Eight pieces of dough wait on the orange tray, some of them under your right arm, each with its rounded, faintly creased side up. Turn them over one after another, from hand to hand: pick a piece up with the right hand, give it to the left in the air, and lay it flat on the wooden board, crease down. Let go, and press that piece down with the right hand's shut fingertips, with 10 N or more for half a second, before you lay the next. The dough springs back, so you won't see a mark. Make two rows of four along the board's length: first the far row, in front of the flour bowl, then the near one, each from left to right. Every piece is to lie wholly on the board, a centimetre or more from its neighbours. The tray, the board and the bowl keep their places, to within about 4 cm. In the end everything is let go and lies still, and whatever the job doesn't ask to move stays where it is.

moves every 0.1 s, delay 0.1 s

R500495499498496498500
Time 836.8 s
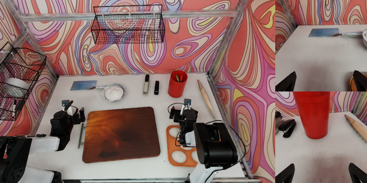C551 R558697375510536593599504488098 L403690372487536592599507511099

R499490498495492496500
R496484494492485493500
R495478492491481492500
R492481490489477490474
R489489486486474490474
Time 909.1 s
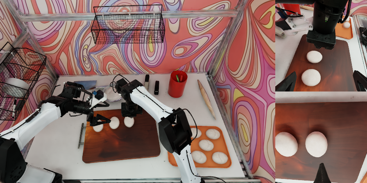C551 R484688355493600505600507507000 L461665348585552508518486403098

R490523507501503498500 L498499499502501498500
R495522510502503499500 L498500499
R498523508 L497500500
R499524506 L498500500
R499519506
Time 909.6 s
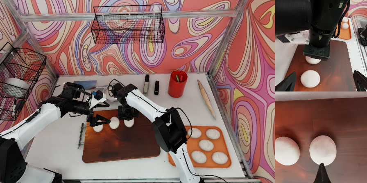C551 R481694355494600504600506505000 L461665348586550507516487402098

R499517506
R500517505
R501518504
R501515504
R500515505
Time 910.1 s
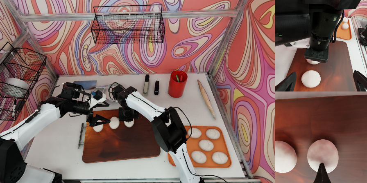C551 R481698355494600505600506504000 L461664348586550508516488402098

R500517505
R500519505
R500518505
R500518505
R500517505
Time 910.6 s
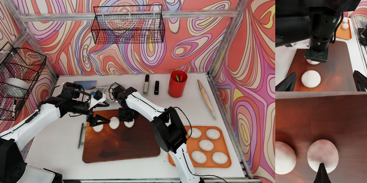C551 R481699355494600505600506504000 L461664348586550508516488402098

R500517505
R500517505
R500517505
R500518505
R500518504
R500517504
R500517505
R500518505
R500517505
R500517505
R500517505
R500517504
R500501505
R500485505
R509479500500498498500
R518476494501495498500
R532482484501491498540
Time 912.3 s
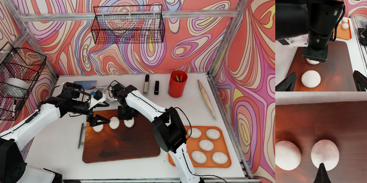C551 R480696356493600506600507505000 L461664348586550508516488402098

R540479480503488499540
R542478483505486501540
R538480488507485502530
R535487489507484503522
R534492487506483502507
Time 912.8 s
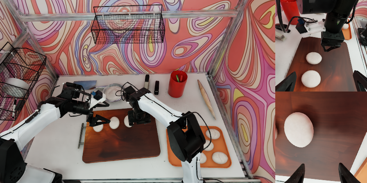C551 R497691346495600504598505518065 L461664348586550508516488402098

R534493487506483503500
R534492487507482503500
R534492487507482503500
R533493487507482503500
R532494487506482503500
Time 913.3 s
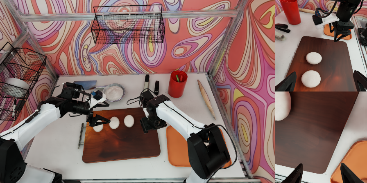C551 R515690337492599507593505536069 L461664348586550508516488402098

R533496486505482503500
R533497485505481503500
R533498483505481503500
R532498482505480503500
R532498483505480503500
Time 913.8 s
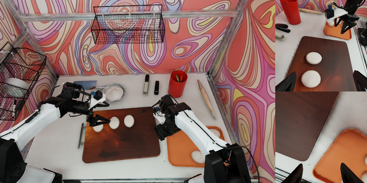C551 R529690331489599509586505550069 L461664348586550508516488402098

R532499482505480503500
R532501480504480502500
R532502478503479502500
R531502478503478502500
R531503476502478503500
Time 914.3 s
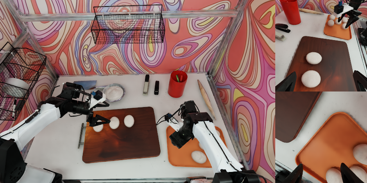C551 R545691324486598513577503564069 L461664348586550508516488402098

R530504475502477503500
R529505475502477503500
R528506475502477503500
R515503482502481503500
R512504484502481504500
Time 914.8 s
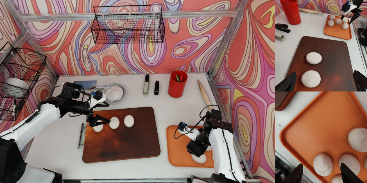C551 R562693316484598512565501576069 L461664348586550508516488402098

R510504485502482504500
R514505484502485504500
R507505487500487504500
R502506490500489504500
R500507491500491505500
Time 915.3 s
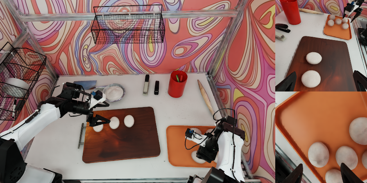C551 R569695312482598513554499584069 L461664348586550508516488402098

R501508491500493505500
R502507493500494504500
R501506495500494504500
R501505496501495504500
R502506496501495504500
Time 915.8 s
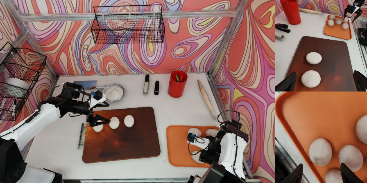C551 R571697310480597511548500588069 L461664348586550508516488402098

R501506496501496503500
R499504498501496503500
R497502499500497503500
R497501500500498503500
R496501500500499504500
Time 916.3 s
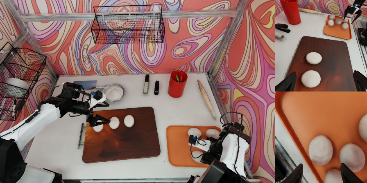C551 R573699309480597511545499589069 L461664348586550508516488402098

R497500500500500503500
R496500499500500503500
R497500499500500503500
R497500499
R497500499
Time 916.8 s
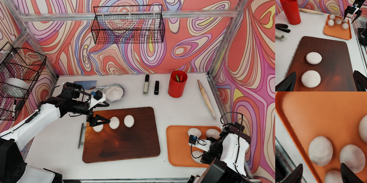C551 R573699309478597511545500589069 L461664348586550508516488402098

R497499499
R498499499
R499499499
hold
hold
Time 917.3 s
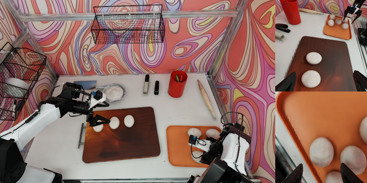C551 R572699309477597511545501589069 L461664348586550508516488402098

hold
hold
hold
R499512502500502499500
R496524503500503499500
R494534504500505499500
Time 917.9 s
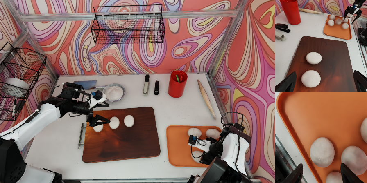C551 R571701308476597510545502589069 L461664348586550508516488402098

R495536506501506499500
R500526510503505498500
R500520507502504498500
R501511506502503498500
R502507506502502498500
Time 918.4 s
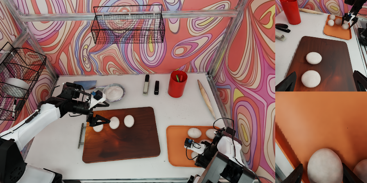C551 R569710308476597510548503588069 L461664348586550508516488402098

R502505504
R501504503
R500504502501501499493
R500504502501501499493
R500503501501501499460
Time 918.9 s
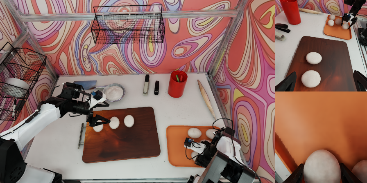C551 R569711309477597511549502587064 L461664348586550508516488402098

R500502501501500499460
R497492500500501501460
R496482501499502502460
R488471505497506507460
R482460510496510511490
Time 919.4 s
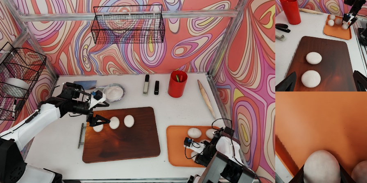C551 R569710310476597510550503586053 L461664348586550508516488402098

R474456515495513514490
R467458513493515518490
R472470506493513515490
R471472506492514517490
R469471509491514519490
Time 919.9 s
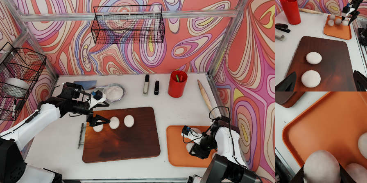C551 R560698315465593509559514579053 L461664348586550508516488402098

R464467515491515521490
R462465518491516522490
R460466517490516523490
R460465517490516524490
R460465517490516524490 L502497499500500497500
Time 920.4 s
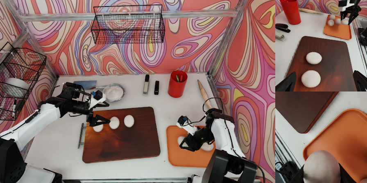C551 R548690320447585506565536567053 L461664348586550508516488402098

R460465518490515524490 L505495498500500493500
R460464519490515524490 L510491497501500488500
R460464521490514525490 L514484497502501483500
R460464522490514525490 L517476498504501480500
R461463524491513525490 L519472499505502478500
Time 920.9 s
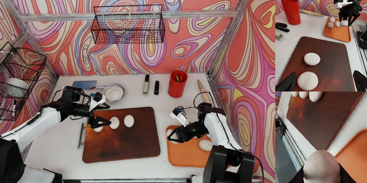C551 R533682325429570504562561550053 L462667347589544509518483403098

R461463526491513525490 L520471498505502477500
R462462528492513525490 L521470497506502477500
R462462529492512525490 L521468497506502477500
R462461529493512525490 L520465497507502476500
R463461529492511525490 L519463497508502476500
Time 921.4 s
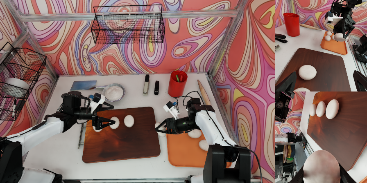C551 R517674331414551505550581530053 L467664346597523511516478404098

R463461527492510525490 L518465497508502476500
R463458525492510526490 L517465498507502477500
R463454526494509526490 L515464497507501477500
R464450527495508526490 L511462497507500479500
R464445529496508525490 L508463496507499480500
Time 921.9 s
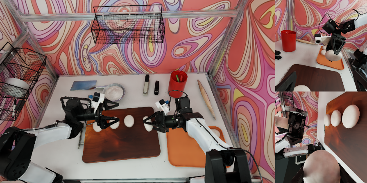C551 R502669337405531509531595505053 L474657346599499510510477403098

R466442527497507525490 L505468497506499484500
R468444525498507523490 L503475498505499487500
R476452523500507519490 L502482498504499491500
R482456520501508517490 L502487499503499494500
R487458517502508515490 L502491499502499496500
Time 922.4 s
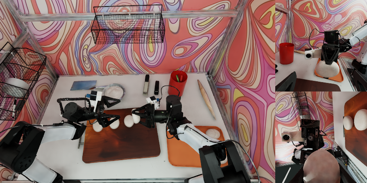C551 R488658342401509512507599485053 L476649345598485510506480402098

R489462515503507513490 L502494500502498497500
R491465514504507512490 L502495500502498497500
R493469513505507510490 L502495500502499497500
R494470511506506509490 L501497500
R495471510506506509490
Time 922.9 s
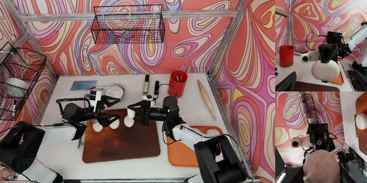C551 R484653344401501515498597477053 L476648345598482510507481402098

R496471510506506509490
R496472510506506509490
R497473510507506508490
R499475509508506507490
R501476509509505505490
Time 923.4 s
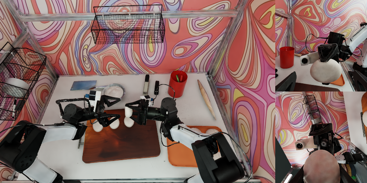C551 R481651344401497517492596472053 L476647345598481510507482402098

R502477508510505505490
R502478508510505504490
R502478508511505504490
R502478507511504504490
R502480506510503504490
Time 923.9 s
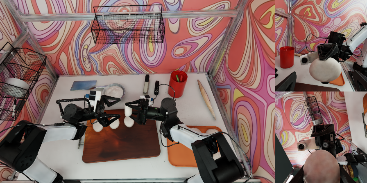C551 R481650345402496519491596472053 L476647345598481510507482402098

R501482505509502503490
R501486504507502502490
R501492503504501501490
R501498501
hold
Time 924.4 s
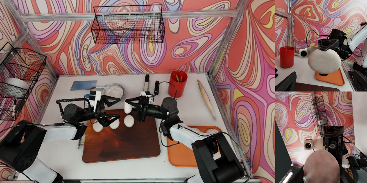C551 R482645346403491520487597480053 L476647345598481510507482402098

hold
hold
L510498500
L519496501
L528493503
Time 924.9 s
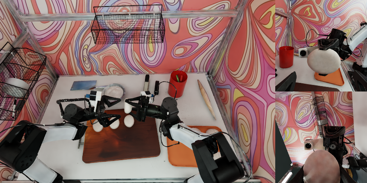C551 R482645346403491520487597481053 L478648344598482509505480402098

L530490507
L524490509502496500500
L517493510502496500500
L508495509502496500500
L504495509502496500500
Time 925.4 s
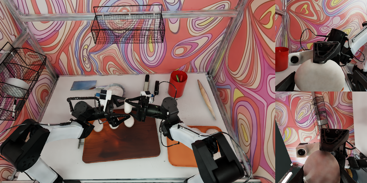C551 R482645346403491520487597481053 L487646344598482508505480402098

L501495506502497499460
L501493505503498499460
L500492504503498499460
L500492502504499499460
L500493502504499499460
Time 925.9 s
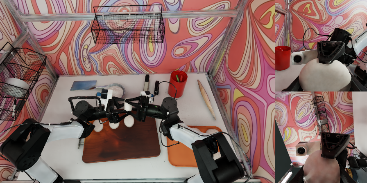C551 R482645346402491520487597481053 L488647345598483511507479403067

L499493502503499499460
R512504498499501498532 L498496502503499502490
R523505495499501496531 L497497502504498505490
R533508491501501488526 L497503502504497512490
R538511487502500481500 L497504500504496517490
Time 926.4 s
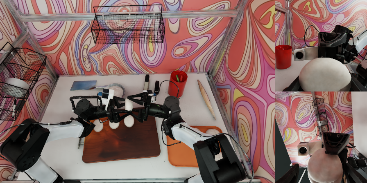C551 R486644348403492522488598483083 L488648346599487511509480402067

R537516485501498475500 L499510503504496521490
R536521486499497472500 L501521507502496523490
R536528486496497471500 L505535510500496526490
R538536483493496470500 L507544510498496527490
R540537481492496470460 L510544508498496527490
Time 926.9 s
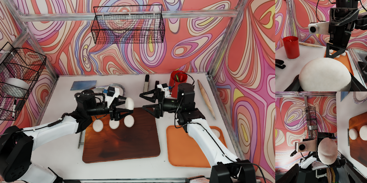C551 R501643349405516527515599492083 L489652350598511517518488402067

R542535480492495469460 L513545507497497527490
R542538481491496469460 L512546508496498528490
R540539480490495470460 L511545508496498528490
R539538480489495471467 L510543508496498527490
R539534484490494471490 L510542506496499527490
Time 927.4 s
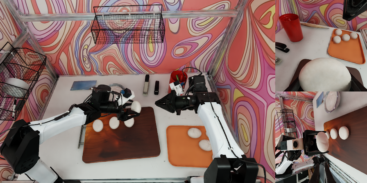C551 R519650349419552528552585492000 L496667355587546519525494403067

R539532488490494471500 L509542505495500527490
R538530490490494472500 L508541504495500527490
R538531492490495472500 L506541503495500526490
R538531493490495472500 L505542502494501526490
R538532496490495472500 L504542501494502527490
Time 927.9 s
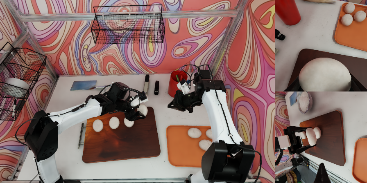C551 R532657351439576523576564493000 L501680358569570517525498403067

R538532499490494472500 L503542501494502527490
R536534501489494472500 L500543498493503527490
R533534502489494473500 L497542495493503527490
R523527498491495480500 L493533493493502521490
R516525497492495483500 L489528491494501516490
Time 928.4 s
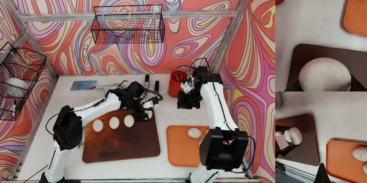C551 R545667356467593517594535496000 L506694361546588511521502402067

R511523497493495484500 L489523491494501512490
R508524499493496485500 L493519494496500509490
R507524500493496487500 L497518496496500507490
R505522499493497489500 L497514494496500505490
R503520497494498491500 L498509494496500503490
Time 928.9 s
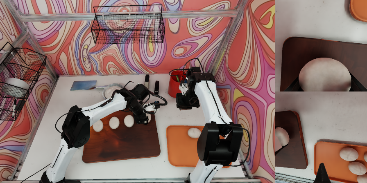C551 R549673358484598512599517500000 L504700360534594508519502402067

R500518495494498492500 L498506495497499501490
R499518494494498493500 L499504495497499501490
R498521492493498493500 L499504495497499501490
R498522491492499493500 L500504495497499500490
R499520491492500495500 L500504496497499500490
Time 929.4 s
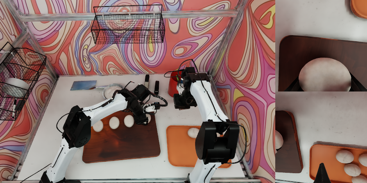C551 R548676359492599512600508504000 L503701360532595507518501402067

R500516491493501497500 L500504496
R501514490493501498500 L500504496
R500513489493501499500 L500504497
R500513489493501499500 L500504497
R499513489493501500500 L500503498
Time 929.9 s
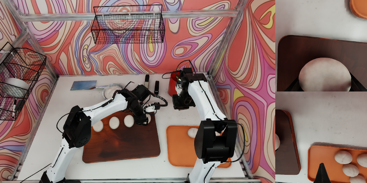C551 R548677360495599511600505506000 L504702359532595506519500402067

R499512490494501500500 L499502498
R499508492495501500500
R499503495
R500500497
R500500497
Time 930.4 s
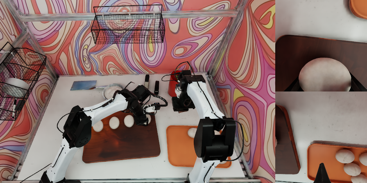C551 R548680358495600507600504504000 L504702359532595505519499402067

R500500498
hold
L500498501
L501498501
L501498501
